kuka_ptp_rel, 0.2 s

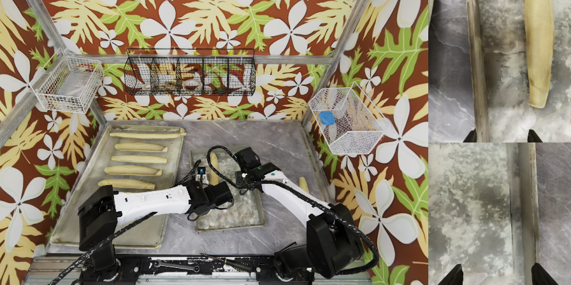R joints 25 81 54 -38 11 20, 303 -191 111, 44 -1 -90, 4 -100 3, 54. L joints -66 106 79 -51 -32 -65, 236 -8 108, 55 7 -83, 4 -100 -5, 43. Camera -118 -57 881, 63 0 -78, 0 -100 0

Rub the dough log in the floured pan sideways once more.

R: PTP_REL {A1 6.41, A2 9.81, A3 9.72, A4 -1.54, A5 3.03, A6 4.27}
R: GRIP(52.7)
L: PTP_REL {A1 -7.63, A2 -2.02, A3 -5.56, A4 -2.58, A5 -4.27, A6 -10.79}
L: GRIP(41.8)
